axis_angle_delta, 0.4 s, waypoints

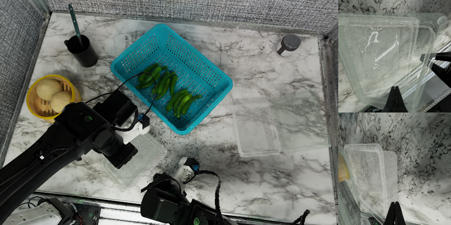R 143 36 68, 43 45 -78, -47 -63 -62, 0. L 190 125 120, -20 -26 -95, -55 -77 33, 0. Camera 148 -3 756, 28 3 -96, 11 -99 0

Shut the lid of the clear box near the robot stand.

right position: 1.5 -9.2 6.0; rotation: 0.33 -0.83 0.45 11.4
left position: -0.7 -2.2 -2.8; rotation: 0.69 0.49 -0.53 1.6
